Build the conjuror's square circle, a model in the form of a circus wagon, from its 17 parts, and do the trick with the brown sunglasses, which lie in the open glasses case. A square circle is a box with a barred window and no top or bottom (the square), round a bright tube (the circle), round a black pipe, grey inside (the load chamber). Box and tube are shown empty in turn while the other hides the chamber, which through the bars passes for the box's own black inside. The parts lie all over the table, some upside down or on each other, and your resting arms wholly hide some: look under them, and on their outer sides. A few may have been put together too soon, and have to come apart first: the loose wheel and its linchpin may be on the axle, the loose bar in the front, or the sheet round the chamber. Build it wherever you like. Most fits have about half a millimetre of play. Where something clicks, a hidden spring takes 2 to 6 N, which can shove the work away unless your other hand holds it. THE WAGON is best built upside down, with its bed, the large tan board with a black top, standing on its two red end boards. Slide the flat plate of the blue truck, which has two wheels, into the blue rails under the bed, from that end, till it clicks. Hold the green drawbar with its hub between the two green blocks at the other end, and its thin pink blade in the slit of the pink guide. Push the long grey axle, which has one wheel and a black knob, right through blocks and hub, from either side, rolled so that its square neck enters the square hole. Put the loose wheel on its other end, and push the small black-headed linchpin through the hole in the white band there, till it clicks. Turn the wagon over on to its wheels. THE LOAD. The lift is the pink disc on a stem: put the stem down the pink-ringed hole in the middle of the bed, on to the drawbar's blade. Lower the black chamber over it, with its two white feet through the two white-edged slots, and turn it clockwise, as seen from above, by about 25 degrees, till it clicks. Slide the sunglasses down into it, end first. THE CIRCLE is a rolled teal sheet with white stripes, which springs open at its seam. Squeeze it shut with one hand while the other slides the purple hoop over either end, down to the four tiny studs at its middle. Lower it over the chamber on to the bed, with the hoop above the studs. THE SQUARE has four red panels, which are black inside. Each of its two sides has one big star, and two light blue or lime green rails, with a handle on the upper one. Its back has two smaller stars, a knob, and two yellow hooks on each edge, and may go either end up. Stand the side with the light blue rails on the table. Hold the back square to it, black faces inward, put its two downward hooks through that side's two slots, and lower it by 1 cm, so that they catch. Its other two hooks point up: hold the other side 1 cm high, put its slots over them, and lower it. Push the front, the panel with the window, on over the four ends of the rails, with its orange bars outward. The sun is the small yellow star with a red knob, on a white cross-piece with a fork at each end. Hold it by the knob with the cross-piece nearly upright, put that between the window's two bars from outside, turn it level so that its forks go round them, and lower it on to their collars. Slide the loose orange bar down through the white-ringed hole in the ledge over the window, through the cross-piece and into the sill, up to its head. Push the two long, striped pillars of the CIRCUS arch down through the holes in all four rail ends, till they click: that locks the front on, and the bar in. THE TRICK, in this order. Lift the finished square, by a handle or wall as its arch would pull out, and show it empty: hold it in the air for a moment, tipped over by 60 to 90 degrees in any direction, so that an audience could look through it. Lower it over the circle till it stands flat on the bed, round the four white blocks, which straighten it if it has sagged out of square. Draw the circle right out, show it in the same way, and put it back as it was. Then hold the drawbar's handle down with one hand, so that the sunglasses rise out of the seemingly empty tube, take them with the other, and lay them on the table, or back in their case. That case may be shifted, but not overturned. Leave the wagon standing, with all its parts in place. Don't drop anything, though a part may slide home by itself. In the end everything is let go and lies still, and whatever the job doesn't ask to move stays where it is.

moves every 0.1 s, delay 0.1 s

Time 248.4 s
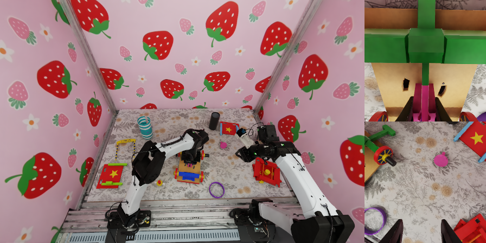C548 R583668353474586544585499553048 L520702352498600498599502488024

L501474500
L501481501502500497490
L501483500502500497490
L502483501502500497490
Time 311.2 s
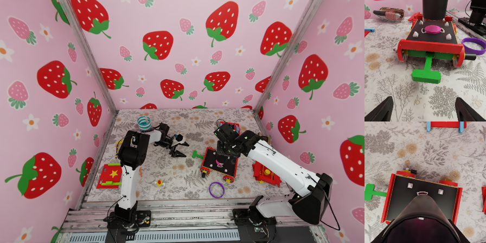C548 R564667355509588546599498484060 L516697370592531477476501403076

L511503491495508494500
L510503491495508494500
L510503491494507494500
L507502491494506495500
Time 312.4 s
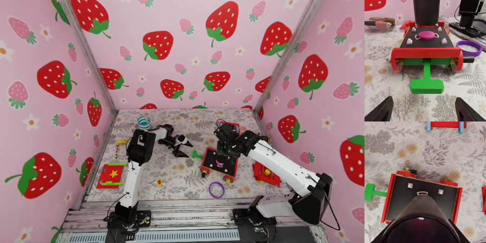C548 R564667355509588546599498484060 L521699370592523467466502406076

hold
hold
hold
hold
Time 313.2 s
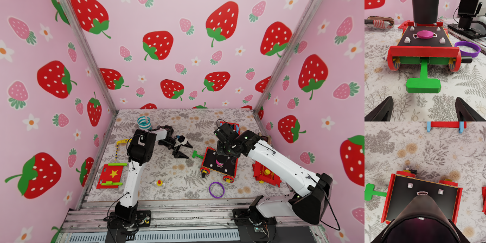C548 R564667355509588546599498484060 L521700369592522467466499406076

L500498501
L505499498
L510500497
L513500496
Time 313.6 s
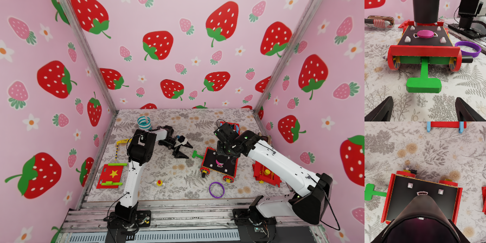C548 R564667355509588546599498484060 L521701368591522466466498406076

L513496499
L511493502503500499500
L509493503503500499500
L509494502503500499500
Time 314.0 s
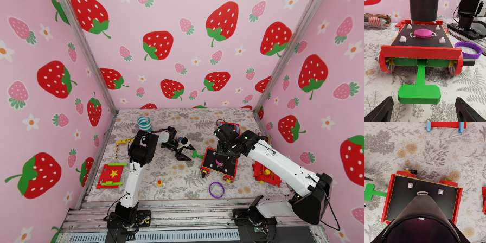C548 R564667355509588546599498484060 L525702366591522465465497406076

L509495501503500499500
L508495501503500499500
L505494502503499499500
L503493504503499499500
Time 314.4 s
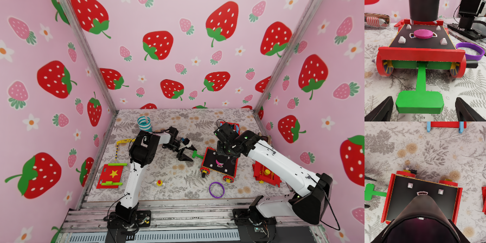C548 R564667355509588546599498484060 L527703365591522465465497406076

L501492504503499499500
L501492505504500499500
L501492504504500499500
L501492503504500499500
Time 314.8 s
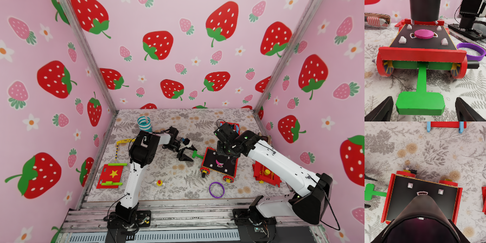C548 R564667355509588546599498484060 L527703366591522465465497406076

L501492504503500499500
L501494503
L501498503
L500499502
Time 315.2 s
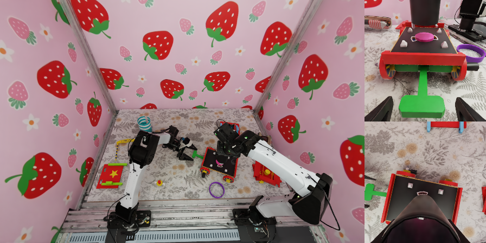C548 R564667355509588546599498484060 L528701366591522466465498406076

hold
hold
hold
hold
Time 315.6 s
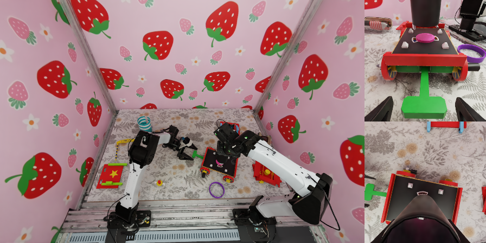C548 R564667355509588546599498484060 L528701366591522466465499406076

hold
hold
hold
hold
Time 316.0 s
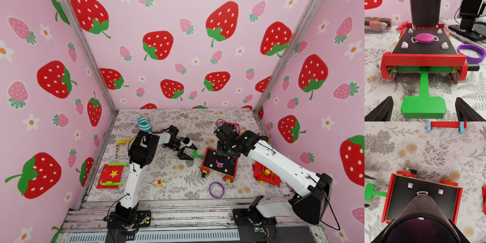C548 R564667355509588546599498484060 L528700366591522466465500406076

hold
L500501500500500500494
L500501500500500500494
L500501500500500500488
L500501500500500500488
L500501500500500500488
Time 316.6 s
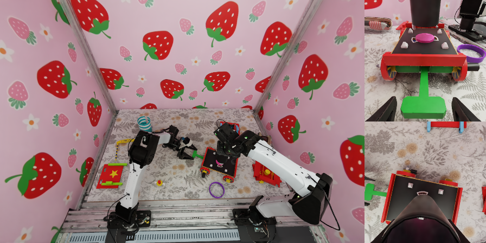C548 R564667355509588546599498484060 L528700366591522466465500406061

L500501500500500500488
L500501500500500500488
L500501500500500500488
L500501500500500500488
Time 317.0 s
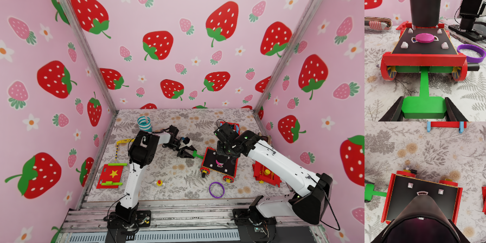C548 R564667355509588546599498484060 L528700366591522466465500406048

L500501500500500500488
L500501500500500500494
L500501500500500500494
L500501500500500500494
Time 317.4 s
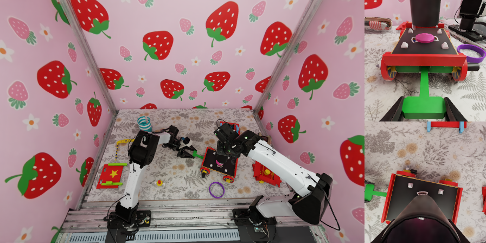C548 R564667355509588546599498484060 L528700366591522466465500406047

L500501500500500500504
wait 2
R500503500
R500506500
R500507500
R499508501
R498507502502501501490
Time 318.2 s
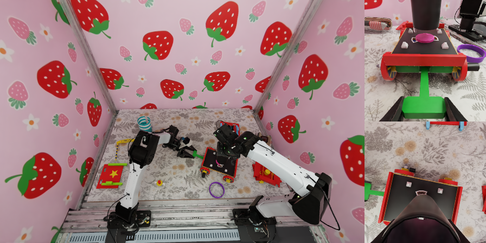C548 R564669355510589545599497484060 L528700366591522466465500406047

R498506502502501502490
R498503502503501502490
R499499502503501502490
R499497502503501502490
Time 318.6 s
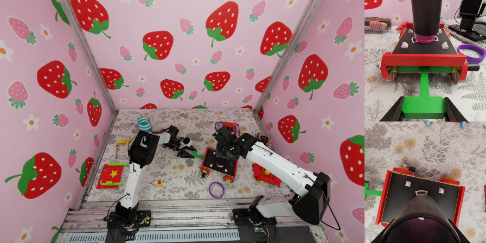C548 R564671354510589545599497485060 L528700366591522466465500406047

R499497502
R499498502
R500498502
R500498502
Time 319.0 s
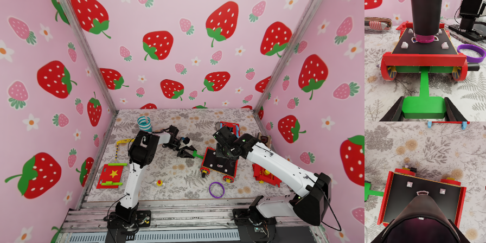C548 R564671355509588546599498485060 L528700366591522466465500406047

hold
hold
hold
hold
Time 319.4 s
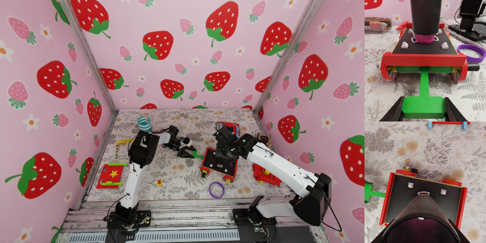C548 R563671355508588547599499484060 L528700366591522466465500406047

R502500501
R503501501
R503501501
R503500501
R503500502
R502500502
